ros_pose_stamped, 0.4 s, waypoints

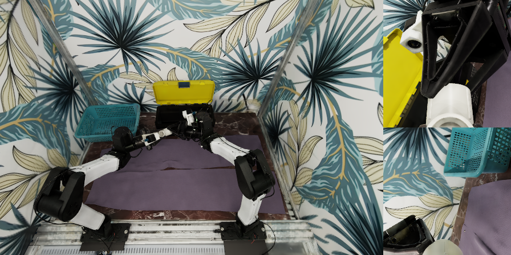R 401 23 238, 29 93 -21, 23 -28 -93, 37. L 379 68 233, 50 -86 -10, -70 -33 -63, 34. Camera -120 -61 891, 63 -2 -77, -1 -100 1
right_pose: {position: {x: 0.4009, y: 0.0233, z: 0.2378}, orientation: {x: -0.776, y: -0.003, z: -0.191, w: 0.601}}
right_gripper: {position: 0.0365}
left_pose: {position: {x: 0.3791, y: 0.0678, z: 0.2330}, orientation: {x: 0.478, y: -0.566, z: 0.661, w: 0.118}}
left_gripper: {position: 0.0337}

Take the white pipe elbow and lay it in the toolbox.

right_pose: {position: {x: 0.3994, y: 0.0223, z: 0.2387}, orientation: {x: -0.777, y: -0.004, z: -0.193, w: 0.599}}
right_gripper: {position: 0.0317}
left_pose: {position: {x: 0.3791, y: 0.0678, z: 0.2332}, orientation: {x: 0.479, y: -0.565, z: 0.661, w: 0.119}}
left_gripper: {position: 0.0579}
